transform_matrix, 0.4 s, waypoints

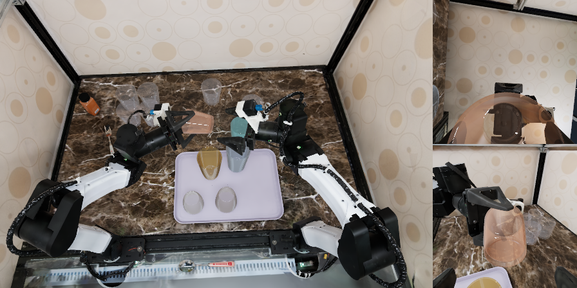R 289 -73 297, 30 94 -14, 95 -30 1, 93. L 317 23 274, 40 -91 9, 7 13 99, 72. Camera -101 -38 942, 46 -1 -89, -4 -100 -1
right matrix: 0.036 0.954 0.298 0.289 0.131 -0.301 0.945 -0.073 0.991 0.005 -0.136 0.297; gripper: 0.093
left matrix: 0.916 0.066 0.396 0.317 0.386 0.126 -0.914 0.023 -0.110 0.990 0.089 0.274; gripper: 0.072

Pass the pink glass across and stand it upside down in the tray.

right matrix: 0.013 0.953 0.302 0.301 0.107 -0.301 0.947 -0.043 0.994 0.020 -0.106 0.297
left matrix: 0.918 0.052 0.393 0.318 0.384 0.134 -0.914 0.022 -0.100 0.990 0.103 0.279; gripper: 0.031
